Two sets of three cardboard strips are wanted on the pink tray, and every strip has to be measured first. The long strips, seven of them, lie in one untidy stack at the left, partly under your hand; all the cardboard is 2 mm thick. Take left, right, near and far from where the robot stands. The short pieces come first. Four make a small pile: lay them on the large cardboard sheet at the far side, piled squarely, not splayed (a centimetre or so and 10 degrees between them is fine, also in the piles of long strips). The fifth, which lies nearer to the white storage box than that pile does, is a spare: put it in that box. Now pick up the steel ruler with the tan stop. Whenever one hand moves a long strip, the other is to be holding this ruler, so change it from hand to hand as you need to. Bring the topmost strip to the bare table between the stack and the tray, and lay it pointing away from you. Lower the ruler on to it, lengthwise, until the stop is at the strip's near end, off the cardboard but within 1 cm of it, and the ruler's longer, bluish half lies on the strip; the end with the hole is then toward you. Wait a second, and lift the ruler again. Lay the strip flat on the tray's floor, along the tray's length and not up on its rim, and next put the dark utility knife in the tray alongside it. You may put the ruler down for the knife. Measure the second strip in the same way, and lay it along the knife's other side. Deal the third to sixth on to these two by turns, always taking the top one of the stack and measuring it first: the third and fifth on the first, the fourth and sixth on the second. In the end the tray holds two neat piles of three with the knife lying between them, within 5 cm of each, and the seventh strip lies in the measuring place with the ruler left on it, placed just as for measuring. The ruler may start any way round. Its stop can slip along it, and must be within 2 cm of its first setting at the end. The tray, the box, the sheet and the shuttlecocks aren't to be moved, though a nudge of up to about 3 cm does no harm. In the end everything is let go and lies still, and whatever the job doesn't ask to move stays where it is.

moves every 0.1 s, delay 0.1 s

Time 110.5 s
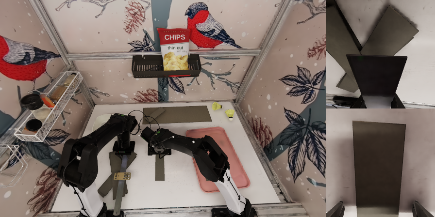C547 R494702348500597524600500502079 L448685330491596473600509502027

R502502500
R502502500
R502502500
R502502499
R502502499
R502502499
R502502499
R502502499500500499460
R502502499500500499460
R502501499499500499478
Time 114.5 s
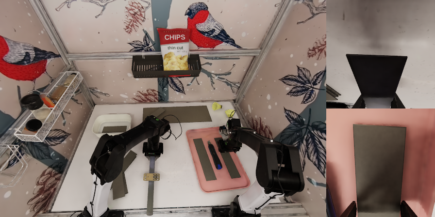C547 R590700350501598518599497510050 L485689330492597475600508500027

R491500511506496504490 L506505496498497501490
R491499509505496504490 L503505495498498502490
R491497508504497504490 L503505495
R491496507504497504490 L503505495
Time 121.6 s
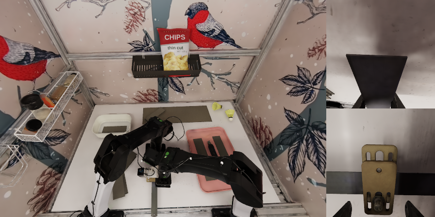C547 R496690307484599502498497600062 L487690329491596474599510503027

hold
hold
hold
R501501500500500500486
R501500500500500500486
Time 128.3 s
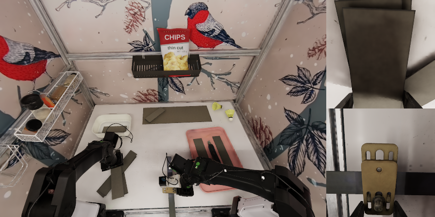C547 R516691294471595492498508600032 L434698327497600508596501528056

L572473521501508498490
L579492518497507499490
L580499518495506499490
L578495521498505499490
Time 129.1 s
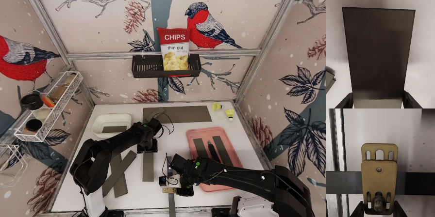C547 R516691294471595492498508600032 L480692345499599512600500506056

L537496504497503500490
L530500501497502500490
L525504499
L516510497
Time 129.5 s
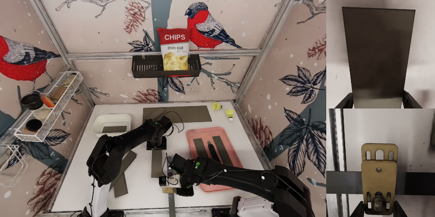C547 R516691294471595492498508600032 L491695349499599511600501502056

L511515496
L508512496
L508510496
L507509495
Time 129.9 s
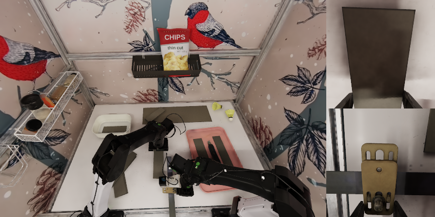C547 R516691294471595492498508600032 L492699349498599510600502502056

L507509495
L506508494
L506508493
L506505493
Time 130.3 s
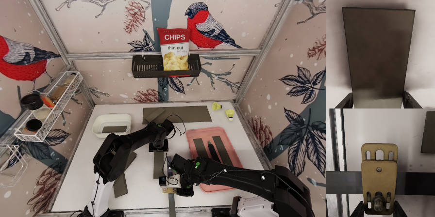C547 R516691294471595492498508600032 L492701350499599511600501502056

L506503493
L506502493
L505501493
L505501493
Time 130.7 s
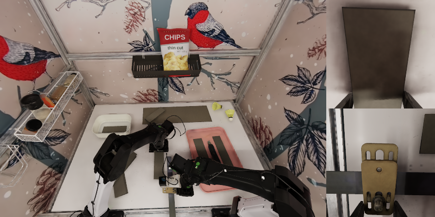C547 R516691294471595492498508600032 L493702349499599511600501502056

L503500495
L502500497
L502499498
L501499498
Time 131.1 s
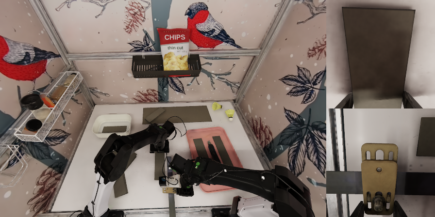C547 R516691294471595492498508600032 L494703349499599510600501502056

hold
hold
L501498501
L501498501
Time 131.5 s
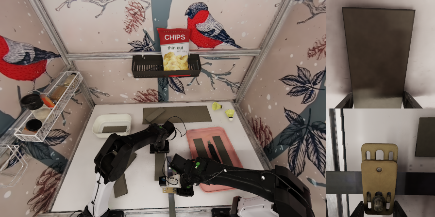C547 R516691294471595492498508600032 L494703348499600509600501502056

L501498502
L501498502
L501498502
L501498502
L501499502
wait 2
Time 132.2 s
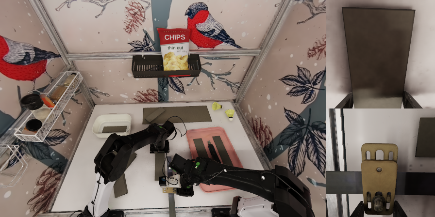C547 R516691294471595492498508600032 L494702348499600509600500502056

hold
L500500501501501500519
L500500501501501500519
L500500501500501500513
hold
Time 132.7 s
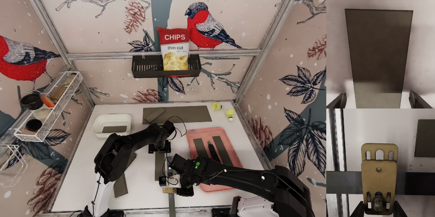C547 R516691294471595492498508600032 L494702348499600509600500502073

hold
hold
R492503504 L500490500
R484505509500500501490 L500479500
R469508518500500502490 L500466500500500500509
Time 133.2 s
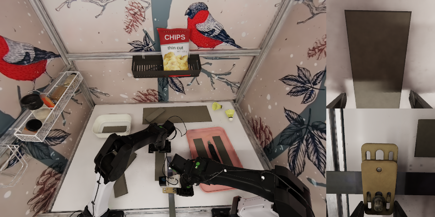C547 R516692294472596491498509600032 L494701349500600509600500502073

R454509526500500505490 L498456498500500500509
R456510524501500506490 L497460496500500500506
R465513518501499507490 L495465494
R479511508501499506490 L494474494
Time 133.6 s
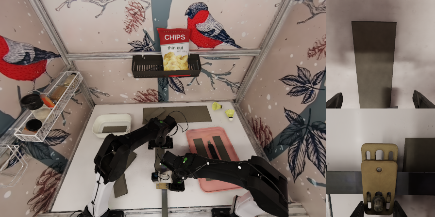C547 R507696300472596491499509600032 L495693350500600509600500502083

R485509505500499505490 L495480495
R488509503500498504490 L496484496
R492512500499498503490 L498484497
R494514499 L498484499
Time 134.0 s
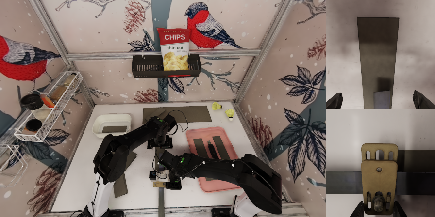C547 R504699302469595493499507600032 L494691349498600508600501502083

R495513498 L499486499
R494509499 L499491500
R494506498 L500498500
R495505498
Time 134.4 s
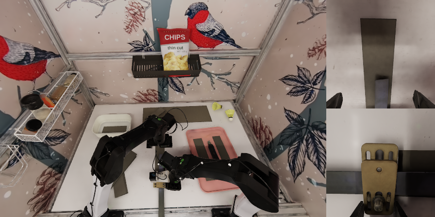C547 R504701302469595493499507600032 L494687348500600510600500502083

R496505498 L500503500
R496505497 L500503500
R496505497 L500502500
R497505497 L500503500
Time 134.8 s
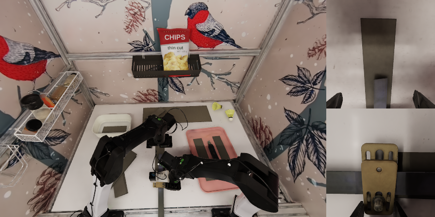C547 R503701302469595492498508600032 L494687348500600510600500502083

R498503498 L500502500
R499501499 L500502500
L500502500
L500502500
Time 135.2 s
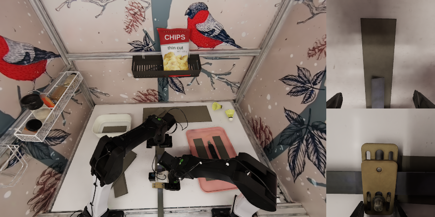C547 R503702302467594491497508600032 L494687348500600510600500502083

L500502500
L500502500
L500502500
L500502500
L500502500
L500502500
L499502500
hold
hold
hold
L500502499
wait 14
R500493500503500498490 L497501495497500501500
R500485500505501497490 L495502489494500502500
R496475502509501494490 L493503483490499503490
R493467506513502492490 L491504477487499503490
R485466512513501493490 L491503474485499502488
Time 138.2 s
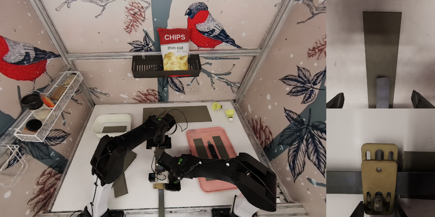C547 R504700301473596491497508600032 L493688346497600505600502502076

R480470517512502495490 L491501473485499502493
R482479519509502495490 L491500472485498502490
R485485516508502494490 L491501471484499502493
R488487512507501496490 L490502470483498503490
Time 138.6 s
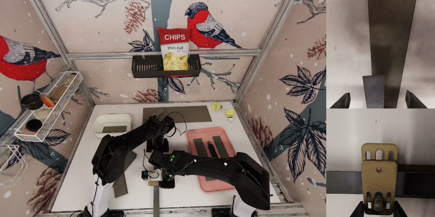C547 R498693303479598496498504600032 L491690339495600493600505502063

R489486510507500498490 L489503469483498503493
R492487509507500500490 L489502473485498503494
R493488509508500501490 L490500476487499502500
R492489508508500502490 L493499483491499501500
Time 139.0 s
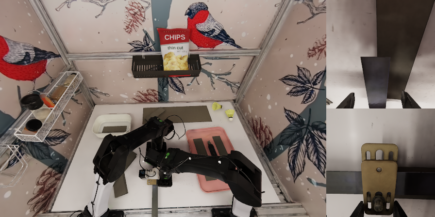C547 R497693304483598495498505600032 L488691332492598480600509502052

R492489509508500502490 L495498488493499501500
R491489509508500503490 L496498492495499501500
R491489509508500503490 L496498493495499501500
R491489508507500503490 L497497494496499500500
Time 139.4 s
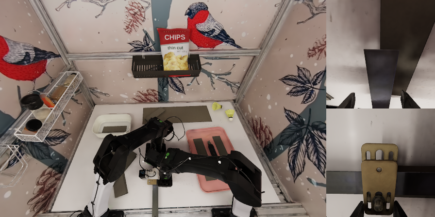C547 R497693305484599497498503600032 L488691331491597477600510502052

R492490507505500503490 L497497495496499500500
R494492505504501503490 L498497496
R497495503502501502490 L498497498
R498496501 L499498500
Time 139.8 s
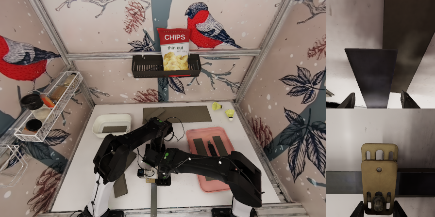C547 R495691306483599501498498600032 L487691329491596474599510502052

R499497500
R499497499 L501499501
R499497499 L502499502
R499497499 L502499502
R500497499 L501499502
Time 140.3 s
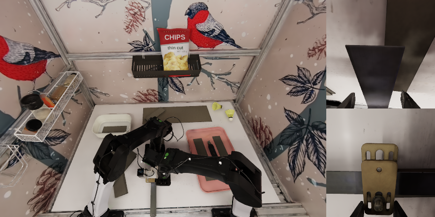C547 R495691306483598502499498600032 L487691329491596473599510502052

R500499499
hold
hold
hold
L500501500501500500460
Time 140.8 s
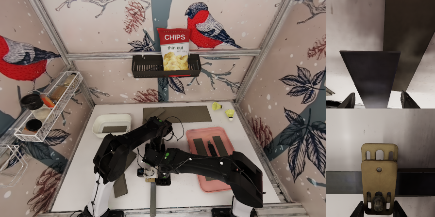C547 R495690306482598502499497600032 L487690329491596473600510502052

L500500500501500500460
L500501500500500500480
L501501500500500499487
L501501500500500499487
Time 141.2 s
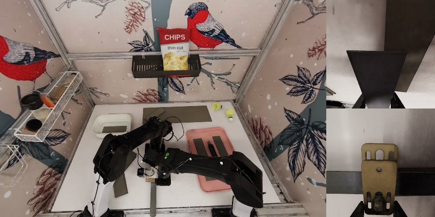C547 R495690306482598502499497600032 L487690329491596473599510502027

L501501500500500499487
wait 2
R499500500500499501520
R499500500500499501520
R500501500500499500515
R502501500 L499499498
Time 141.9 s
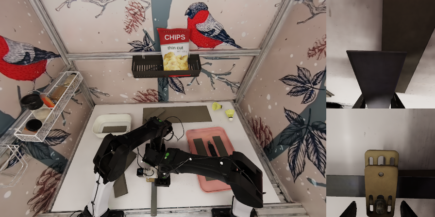C547 R494690306481598502499498600050 L487691330492596474600509502027

R504501500 L498498498
R504501500 L497498498
R514500501500500499507 L492498498
R524499501500500499507 L486497498
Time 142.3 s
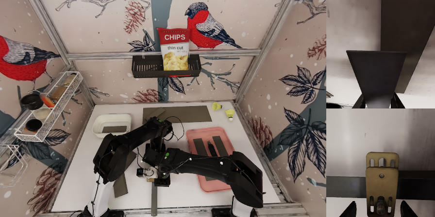C547 R494690306480598502498498600054 L487691330492596474600508502027

R534498510500507499512 L470494499
R536497519500513500509 L459489502
R527499533500527500505 L449482505503500499490
R516501539499537500500 L446480508505501498490
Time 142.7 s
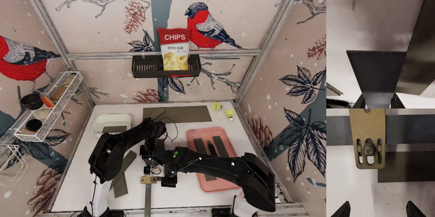C547 R503688309480598503504497600065 L478692328491594468599511504027

R506502544499545501500 L443481508506503499490
R500502548500550501500 L442484507505504500490
R496506551500552501500 L449487507505505500490
R495508550500553500500 L456488506504505500490
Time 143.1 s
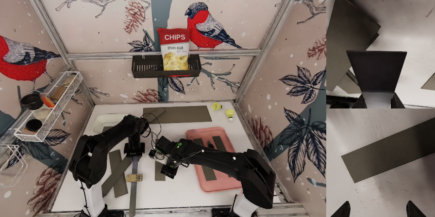C547 R505687320481598510542499591065 L459688329494595469599509507027

R492510549500554500507 L469490504504506501490
R490511548501555500507 L478491503504505501490
R490513545501554499508 L488493502503505501490
R492515542500553498505 L493493502503504501490
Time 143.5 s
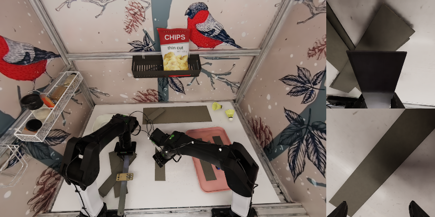C547 R497688335485597519583501556074 L450686330494595470600508504027

R496515536500548497506 L495494502503502502490
R501515530500544497500 L496494502503502502490
R506517522500536496500 L496494502503501502490
R508518519500529495500 L496494502503501502490
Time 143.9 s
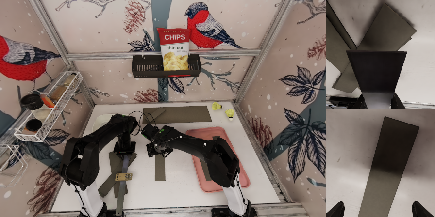C547 R492690343491597523597503524079 L449686330493595470600508503027

R509525515500520495500 L497494502503501501490
R510532513500514494500 L498495501
R511531511500510494500 L499497501
R510529510501507495500
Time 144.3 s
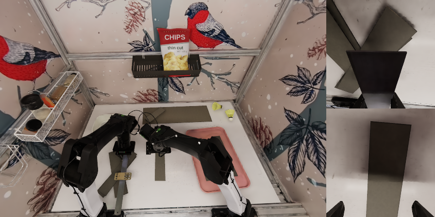C547 R492693345495597523600503508079 L449685331492596473600509502027

R510526509501506496500
R510525509501505496500
R510524509501505495500
R509525509501504495500
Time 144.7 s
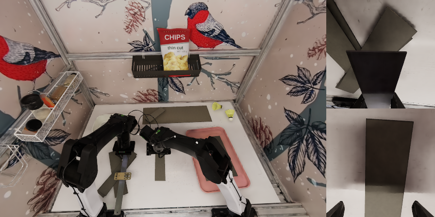C547 R492697346496597523600503506079 L448685331492596473600509502027

R510524508501504495500
R511521507501504495500
R511519507501504495500
R511517507501504495500
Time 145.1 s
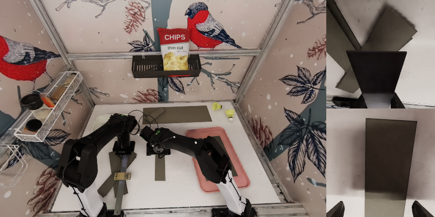C547 R491699346496597523600503506079 L448685331492596473600509502027

R511517507501504495500
R511517507501504494500
R510515506500504495500
R508510504500503496500
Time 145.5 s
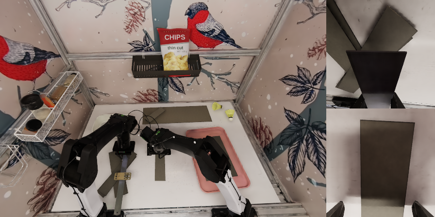C547 R493701347498597524600501504079 L448685330492596473600509502027

R504502502
R503502501
R503502501
R503502501500500499464
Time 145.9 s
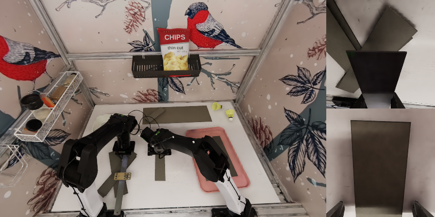C547 R493702348500597524600500502079 L448685330492596473600509502027

R503502501500500499464
R502502499500500499481
R502502498499500499489
R502502498499499499489
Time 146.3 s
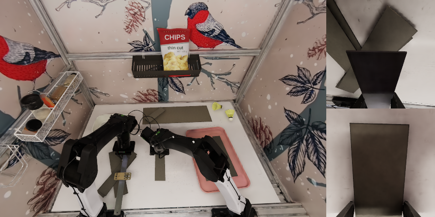C547 R494702348500597525600500502056 L448685331492596473600509502027

R502501498499499499489
R502492498
R502482499
R501470499
R498459500
R510453501501498503490
R526451500501497503490
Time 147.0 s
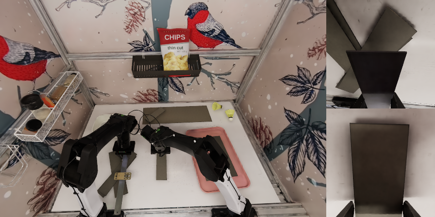C547 R496697349504597523600496501056 L448685331492596473600509502027

R553458499501496504490
R569462499502494505490
R574469500503492507490
R568475504505490509490
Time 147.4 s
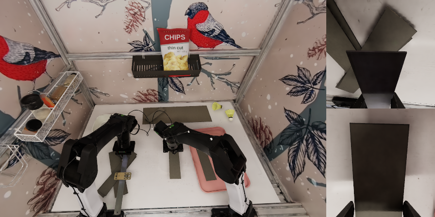C547 R518692347509598519600490500056 L448685331492596473600509502027

R561479506506488511490 L508501499
R558481507506487511490 L516501499
R549482509507487510490 L533503499
R540484509507487510490 L548504498
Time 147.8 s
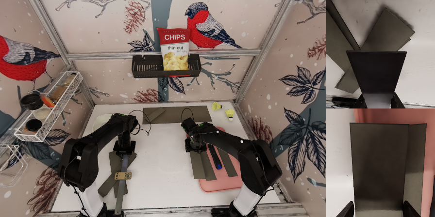C547 R547691346508598517600492502056 L450685331491596473600509501027

R522493509507487509490 L557505497
R510501508507488509490 L558505496500496500490
R496507509508489508490 L556506495499495500490
R488508511508491508490 L554507494499494501490
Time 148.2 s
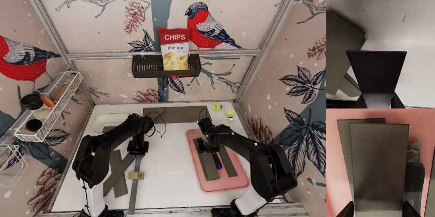C547 R561695345506599516600493507056 L468687331491596475600509497027

R483502514509493508490 L548508493499494501490
R483499515509495508490 L542509492499494501490
R485499513507496508490 L530507493499495501490
R485500510506497507490 L520505495499495501490
